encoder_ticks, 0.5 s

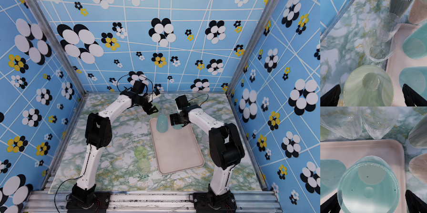R joints 20 107 78 -36 5 9, 420 -167 92, 42 6 -91, 17 -99 1, 91. L joints -24 138 125 -41 24 32, 521 1 112, 30 -59 -75, -89 -45 -1, 91. Camera -112 -50 876, 63 1 -77, 0 -100 -1
2275,3262,2935,1634,2102,2147,91,1777,3617,3465,1581,2327,2407,91

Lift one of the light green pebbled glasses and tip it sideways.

2227,3158,2973,1587,1931,2206,91,1771,3683,3521,1587,2323,2399,91
